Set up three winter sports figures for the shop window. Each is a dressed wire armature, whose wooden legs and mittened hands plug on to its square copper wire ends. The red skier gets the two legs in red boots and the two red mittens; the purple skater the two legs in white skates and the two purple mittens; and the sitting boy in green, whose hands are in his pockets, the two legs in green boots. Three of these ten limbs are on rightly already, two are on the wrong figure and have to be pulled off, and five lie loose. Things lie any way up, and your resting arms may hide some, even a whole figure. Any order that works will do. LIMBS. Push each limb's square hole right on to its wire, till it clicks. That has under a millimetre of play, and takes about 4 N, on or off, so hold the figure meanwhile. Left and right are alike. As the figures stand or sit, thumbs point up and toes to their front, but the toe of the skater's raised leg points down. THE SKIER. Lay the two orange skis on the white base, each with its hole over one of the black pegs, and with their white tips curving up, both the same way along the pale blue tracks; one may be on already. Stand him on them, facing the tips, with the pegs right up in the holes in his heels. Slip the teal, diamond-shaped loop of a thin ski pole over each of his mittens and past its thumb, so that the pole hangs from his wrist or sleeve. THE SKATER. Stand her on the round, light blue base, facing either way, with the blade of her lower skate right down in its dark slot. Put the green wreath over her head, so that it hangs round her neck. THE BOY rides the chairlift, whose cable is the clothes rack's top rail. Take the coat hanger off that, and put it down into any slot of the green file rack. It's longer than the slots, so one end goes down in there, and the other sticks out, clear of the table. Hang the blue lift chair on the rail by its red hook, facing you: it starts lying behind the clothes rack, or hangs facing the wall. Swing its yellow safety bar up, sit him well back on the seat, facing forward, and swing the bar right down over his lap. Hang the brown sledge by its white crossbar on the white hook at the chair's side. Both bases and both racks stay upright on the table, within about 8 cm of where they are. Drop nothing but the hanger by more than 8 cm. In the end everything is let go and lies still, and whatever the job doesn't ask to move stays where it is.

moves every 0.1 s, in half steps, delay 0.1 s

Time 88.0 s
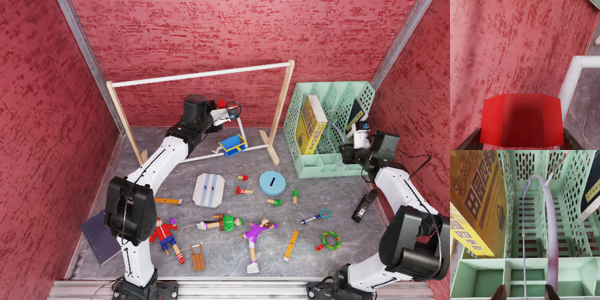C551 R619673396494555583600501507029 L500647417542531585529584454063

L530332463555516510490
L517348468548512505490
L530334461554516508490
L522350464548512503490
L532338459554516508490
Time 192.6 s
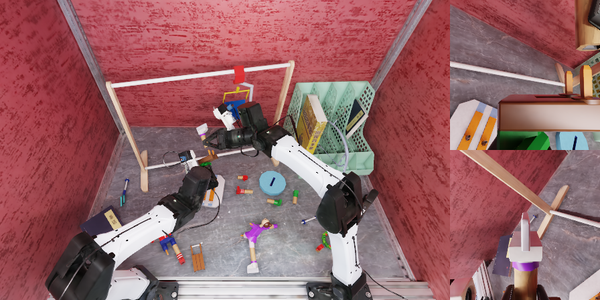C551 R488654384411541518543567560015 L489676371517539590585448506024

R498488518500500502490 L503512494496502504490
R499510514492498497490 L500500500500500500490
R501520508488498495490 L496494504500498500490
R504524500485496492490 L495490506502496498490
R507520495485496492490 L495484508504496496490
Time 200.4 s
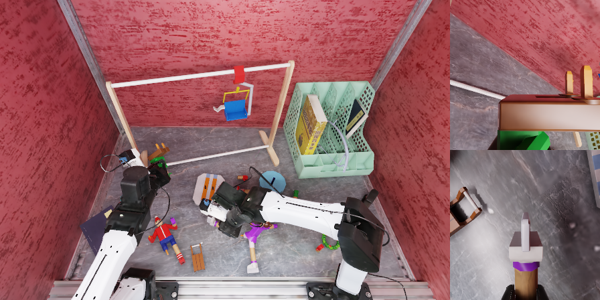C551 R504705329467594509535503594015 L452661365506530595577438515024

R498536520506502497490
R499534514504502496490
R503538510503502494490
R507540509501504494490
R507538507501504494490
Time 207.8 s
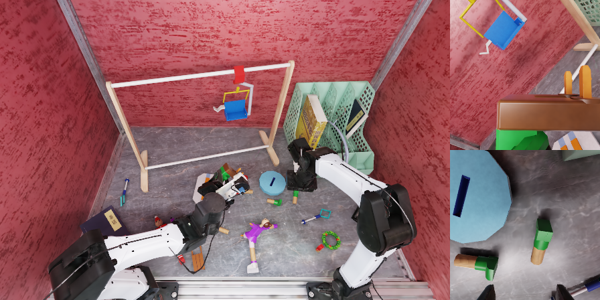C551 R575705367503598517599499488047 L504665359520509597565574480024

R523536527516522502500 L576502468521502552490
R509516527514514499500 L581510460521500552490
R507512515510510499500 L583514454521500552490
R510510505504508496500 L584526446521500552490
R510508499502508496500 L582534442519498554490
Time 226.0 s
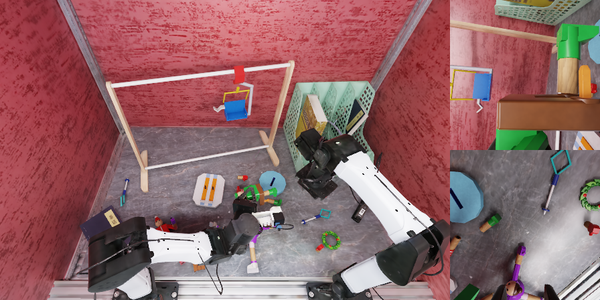C551 R573671345508599513564505423028 L526672348532516593514597478024

R505466511508438485500 L453550505443508472490
R499466512507438487500 L460544500443504470490
R493468511507438487500 L462540496443502470490
R487470513507438487500 L469530493445498468490
R481472512505436486500 L473518493445496466490
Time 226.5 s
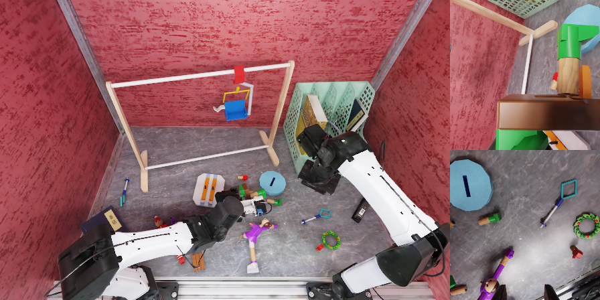C551 R574666347510598519586501449028 L515679351537539584528582450024

R477474512505436488500 L481504492445494464490
R474476513505436488500 L483498492447492464490
R470482515505436488500 L483498486447490466490
R466484517505436488500 L484502484447488468490
R464486518503436488500 L484502480445486470490
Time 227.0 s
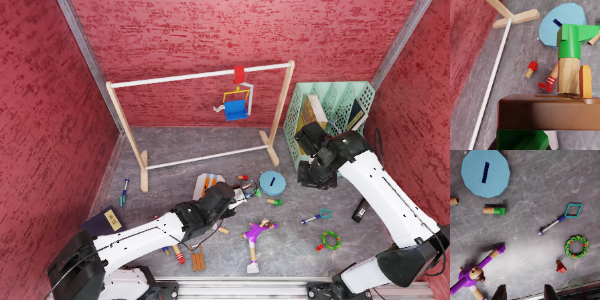C551 R571662348509597524598496482028 L510681351540557572545557431024

R462488520503438488500 L484498480445486470490
R457496524503438488500 L484496478445484472490
R453502523501438488500 L485496474444484474490
R451506525501436490500 L485500470444484476490
R447506529503436490500 L485502468442482478490
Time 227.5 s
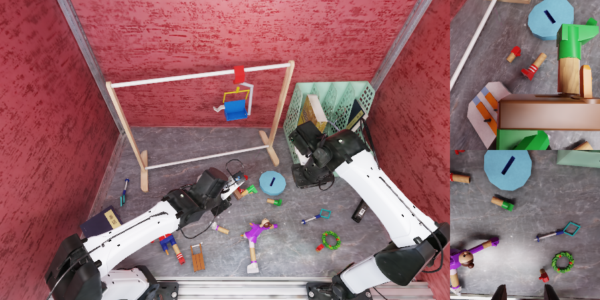C551 R566661349506596527598489518028 L506680350542570558560526424024

R445508530503436492500 L485506466448484481490
R441510530501436494500 L487508467453486483490
R438516532501436494500 L493508471467492489490
R435522529498436496500 L498504480479496492490
R433532529496434498500 L503498488488498495490
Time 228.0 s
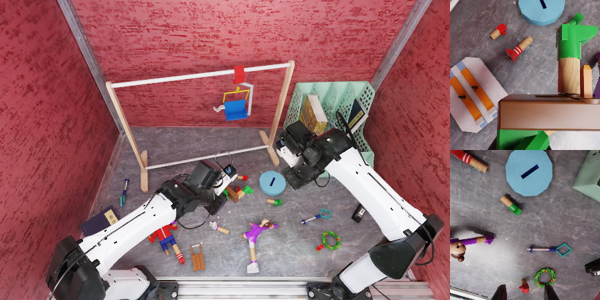C551 R561663352505596527584482551028 L502681346544579543568502427024

R432540531494436497500 L503496494492498495490
R434552533492436497500 L502494498494498495490
R434564531488436497500 L504492498
R440584534484436496500 L504494500
R444600534480436496500
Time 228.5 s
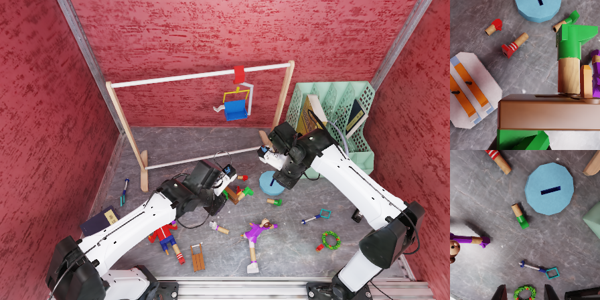C551 R553671356501597523561481577028 L503680345545580541569498428024

R460624536476442498500
R474640538474448497500
R494648536474460501500
R505646533474468503500
R502628524481478506500
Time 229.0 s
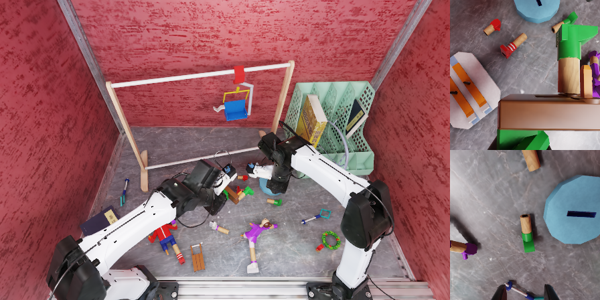C551 R552695361504600507535492593028 L503680345545580540569497428024

R496612520487484509500
R485572512493488511500
R479542512497492512500
R477522510497494510500
R479518504495496510500
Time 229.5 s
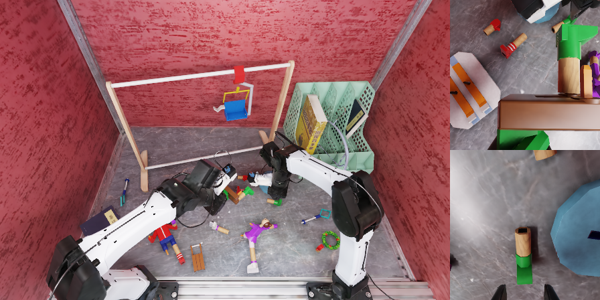C551 R555710364504600502529497596028 L503680345545580540569497428024

R482518498493496507500
R484518498493496507500
R486516499495496506500
R490510499
R494502501
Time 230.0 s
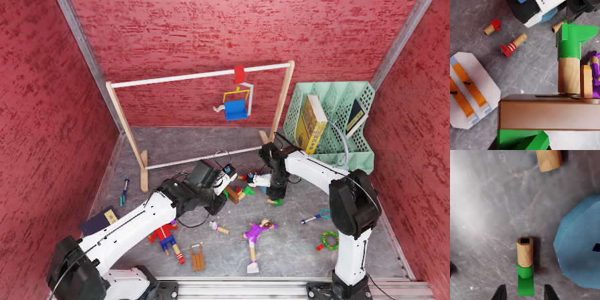C551 R553712364502600500528499596028 L503680345545580540569497428024

hold
hold
hold
hold
R502518500
R502532500500502500500
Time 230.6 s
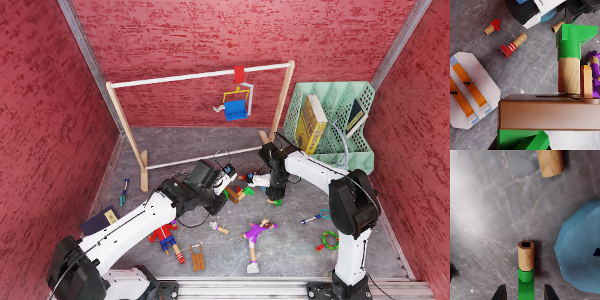C551 R553712364500600500527500596028 L503680345545580540569497428024

R504536498
R504538496
R502532500
R502528500
R502524500
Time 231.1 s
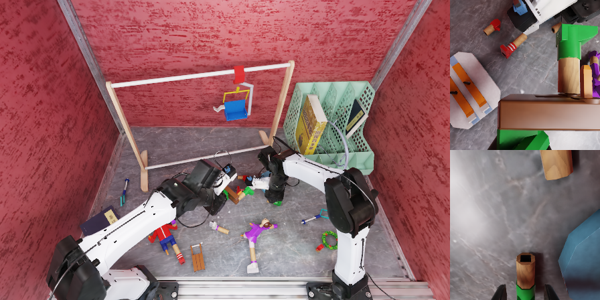C551 R553718364500600500527500596028 L503680345545580540569497428024

R504522498
R504522498
R504524496
R504524496
R504520496
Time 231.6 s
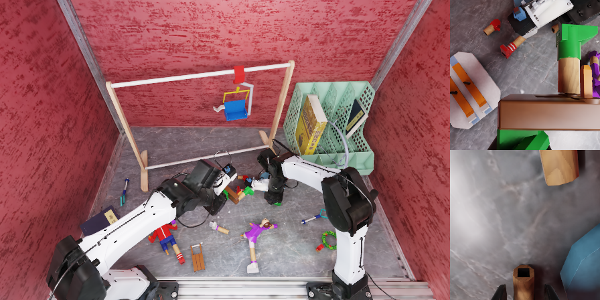C551 R553721364500600501527499596028 L503680345545580540569497428024

R505512494
R505508494
R505506494
R505506494
R505506494
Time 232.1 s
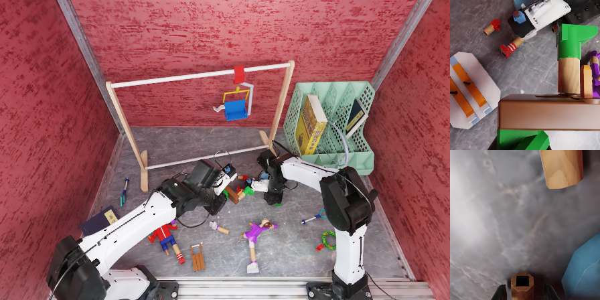C551 R552723364500600501527499596028 L503680345545580540569497428024

R505504494
R502502496
hold
hold
hold
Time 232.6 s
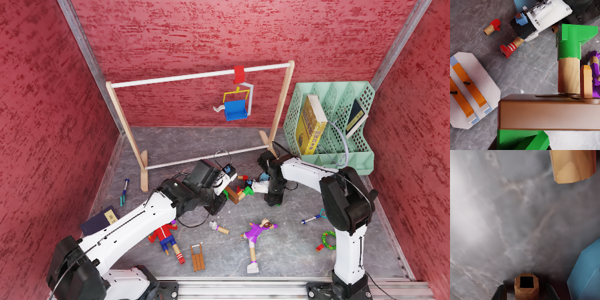C551 R553723364500600500527500596028 L503680345545580540569497428024

hold
R502498500500500502471
R502498500500500502471
R502498500500500502485
R502498500500500500485
R502498500500500500485
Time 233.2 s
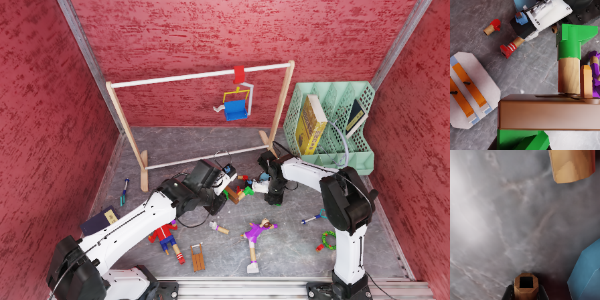C551 R553723364500600499528501596015 L503680345545580540569497428024

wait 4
R502474500
R500448500
R495416508506496505490
R484388518513492513490
R475388530526484523490
R468402533531478529490
R466422533535474532490
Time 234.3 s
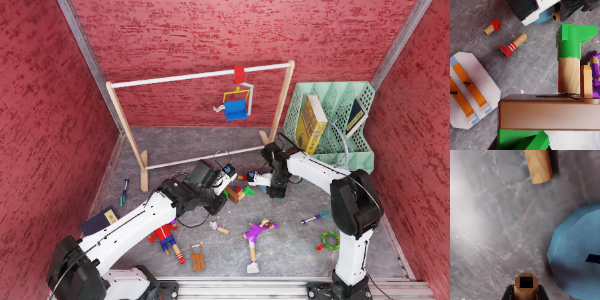C551 R552711366494600505526497596015 L503680345545580540569497428024

R464438537537472532490
R462440536541470532490
R461432542547470533490
R459424544551470533490
R461416544555470534490
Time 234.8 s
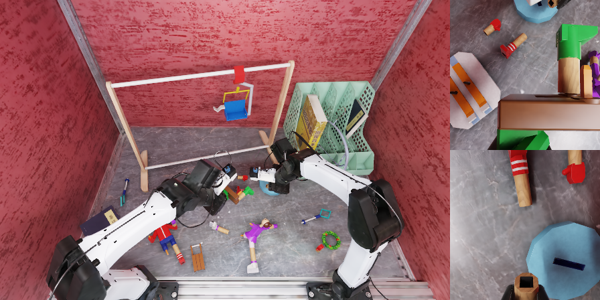C551 R549703370476595520515483597016 L503680345545580540569497428024

R461414542557470530490
R464414538557470528490
R466412537560470526490
R468410535562472526490
R471408531564472525490
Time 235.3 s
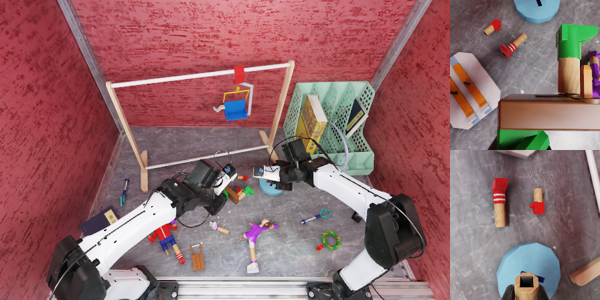C551 R547694373458582539505460591016 L503680345545580540569497428024

R471404529566472523490
R473402525568474519490
R474402521568474519490
R476404516569476515490
R478404514571476515490
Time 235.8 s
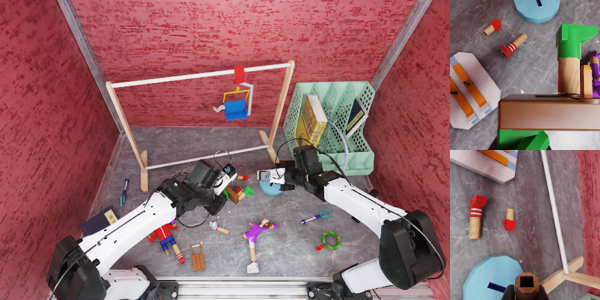C551 R545686374445564554499435576016 L503680345545580540569497428024

R481406510573478514490
R483406506573480512490
R482408500575482510490
R482406496578482508490
R479412492578484506490
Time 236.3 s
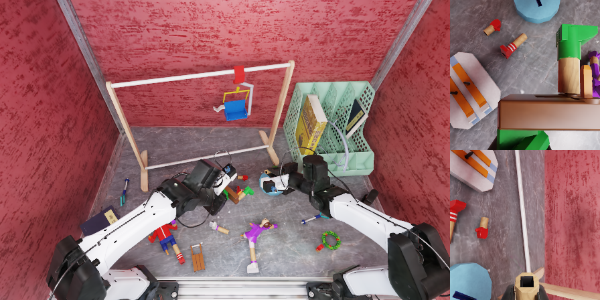C551 R545681372436543564495415553016 L503680345545580540569497428024

R475414485578486504490
R466420474580488504490
R457424465580490502490
R444428456572496505490
R438428455564500507490
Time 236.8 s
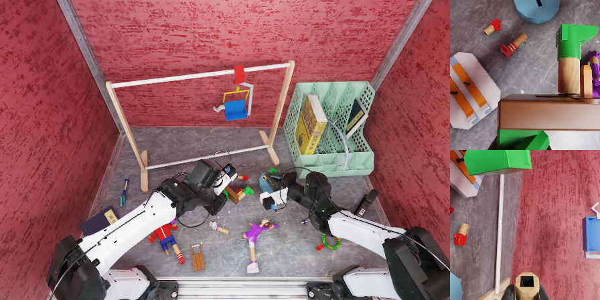C551 R541680366430523568489403522016 L503680345545580540569497428024

R442434462553504510490
R453442469541508510490
R464450478529512509490
R470452481523512510490
R475456485519510510490
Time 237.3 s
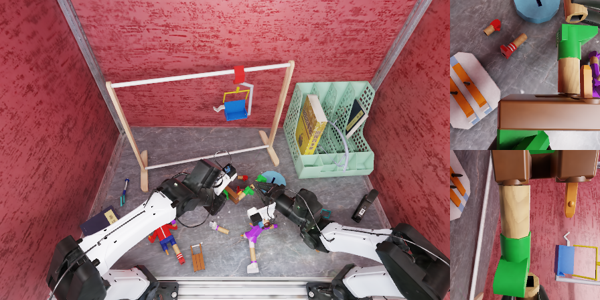C551 R529677356428510569488401503016 L503680345545580540569497428024

R479462486515510510490
R478466484513504509490
R474468481511500509490
R470466479511496509490
R466466474511494509490 L502498502
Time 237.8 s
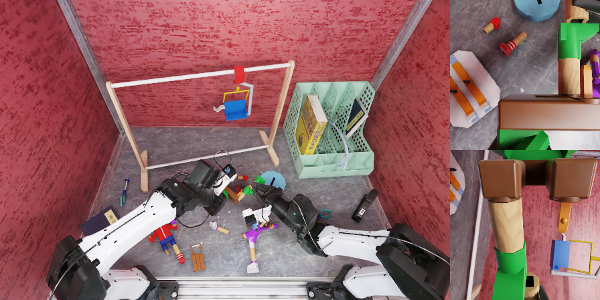C551 R528677355434509574488401501016 L503681344545580539569497428024

R463466472511492511490 L502496502
R461466470511490511490 L502496504
R463464472511486511490 L504494504
R465462472511484511490 L505494507
R465462472511484511490 L507492507
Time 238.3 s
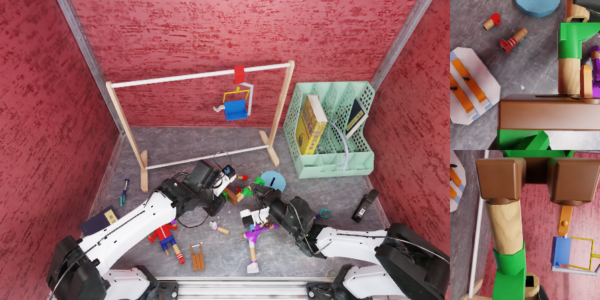C551 R528677354437510577487401502016 L502681344544581539569497428024

R465462472511484511490 L507492507
R465462472511484511490 L505492507
R464462474511482511490 L505494507
R466462474511482511490 L505492507
R466462474511482511490 L505494507
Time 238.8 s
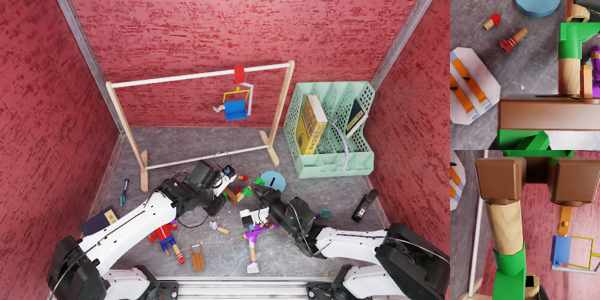C551 R528677354438509578487401501016 L502681344544581539569497428024

R466462474511482513490 L505494507
R466462474511482513490 L506492505
R466464474511482513490 L508492505
R468464475509482511490 L508494505
R468462475509480511490 L508494505
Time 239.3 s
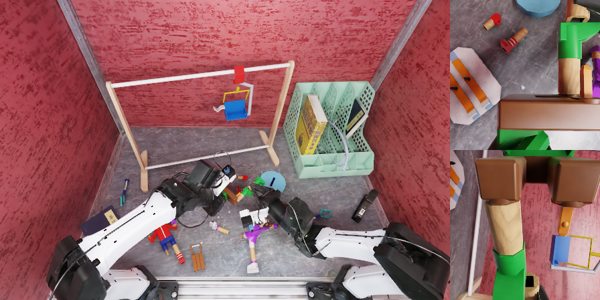C551 R528677354438509578487401501016 L502681344543581539569498428024

R468464475509480511490 L508494505
R468464475509480511490 L508494505
R468462475509480511490 L508494505
R468464475509480511490 L508494505
R500500500500500500490 L508492505
L508494505
L508494505
L508494505
R504492504502496502490 L508494505
R509484511502494504490 L506494505
R507470513505486509490 L506494505
R499460510507478515490
R497464506507482513490 L500502496
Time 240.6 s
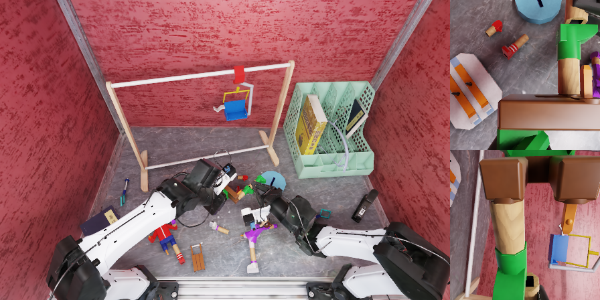C551 R529676356436507577489401499016 L503680346545579541569498428024

R496470504505488511490 L497506494
R494476501501492508490 L495506491
R494478501501494508490 L495508491
R494478501501494508490 L495508491
R494478501501494508490 L493508493
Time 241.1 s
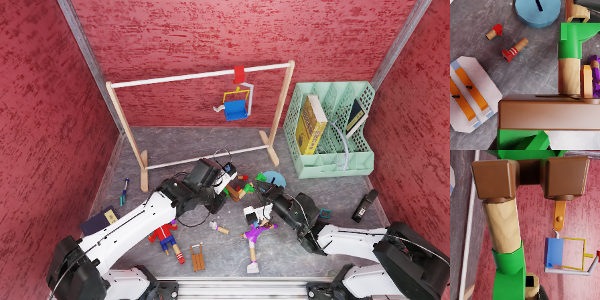C551 R529675356433505574491400498016 L503680346546579542569498428024

R494478501501496508490 L493506493
R496480502503496506490 L495506493
R498484502 L495506493
R502488502 L496504496
R506494505
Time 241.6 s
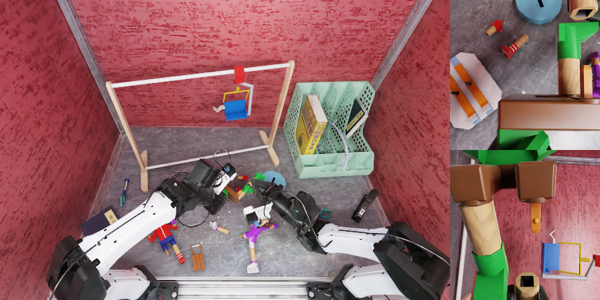C551 R528673356430503571494400497016 L503680345545580541570497428024

R507496507
R507498507
R507500507
R513506511498510498490 L496504496
R517512514496512496490 L497506494
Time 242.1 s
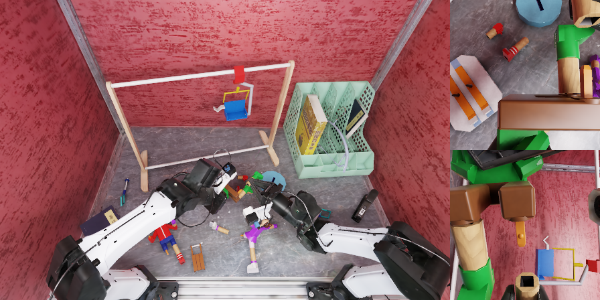C551 R526670355427500568496400495016 L503680346545579542570498428024

R517514514496512496490 L495506493
R515512512496512496490 L495506493
R513512509496510496490 L494506495
R510512505496506496490 L497506494
R504510502 L496504496
